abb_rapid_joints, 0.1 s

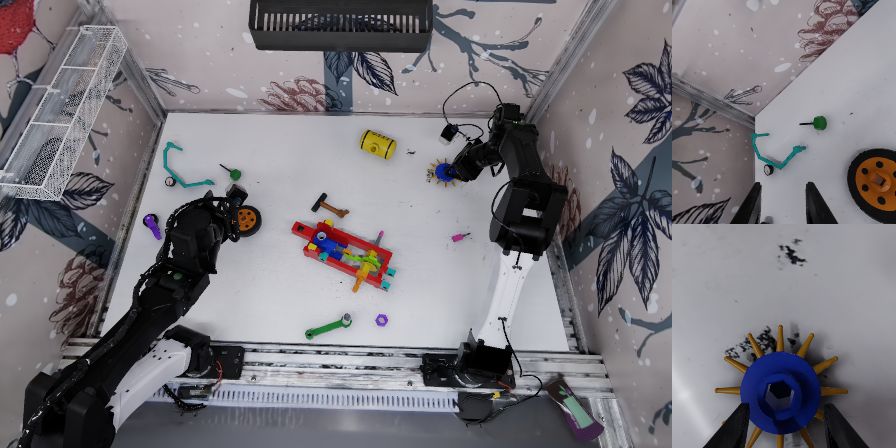R joints -9 139 119 -58 -27 -61, 525 -316 44, 29 41 -86, 81 -58 -1, 50. L joints -18 51 26 4 -23 39, 319 270 192, 94 12 -31, -14 -69 -70, 28. Camera -100 -22 908, 45 3 -89, 4 -100 -1
T_ROB_R: MoveAbsJ [-9.4,138.5,119.4,-57.6,-26.8,-61.0], vmax, fine, tool0;
T_ROB_R: g_MoveTo 49.8;
T_ROB_L: MoveAbsJ [-18.1,50.6,26.0,4.4,-23.3,38.6], vmax, fine, tool0;
T_ROB_L: g_MoveTo 28.3;

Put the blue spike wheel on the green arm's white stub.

T_ROB_R: MoveAbsJ [-8.6,138.7,117.5,-55.1,-26.3,-61.1], vmax, fine, tool0;
T_ROB_R: g_MoveTo 50.7;
T_ROB_L: g_MoveTo 28.2;
